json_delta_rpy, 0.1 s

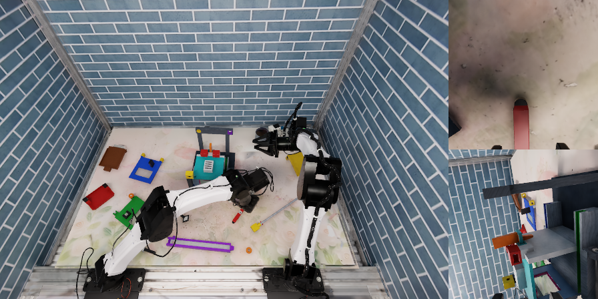R 473 -212 174, 23 93 -28, -14 -25 -96, 33. L 261 -160 55, 21 -17 -96, -61 -79 1, 39. Camera -120 -86 875, 63 1 -78, 0 -100 -2

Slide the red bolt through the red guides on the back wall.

{"right": {"grip": 0.36}, "left": {"position": {"x": 1.0, "y": -0.9, "z": -3.7}, "grip": 0.41}}
